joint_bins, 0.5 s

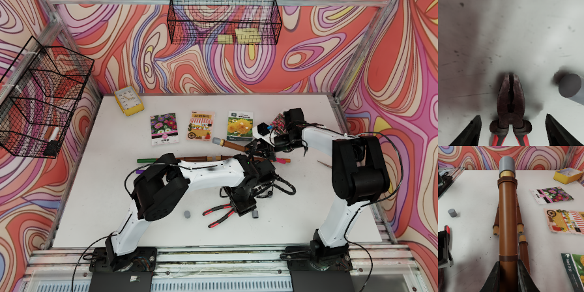R joints 9 106 64 -28 -67 -68, 336 -98 133, 1 93 -36, 100 0 2, 19. L joints -65 124 92 -58 -1 -1, 178 -62 24, 0 0 -100, -89 -45 0, 65. Camera -144 14 854, 57 -1 -82, -1 -100 1

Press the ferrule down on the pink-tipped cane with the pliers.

128 128 128 128 128 128 0 128 130 126 132 128 128 180
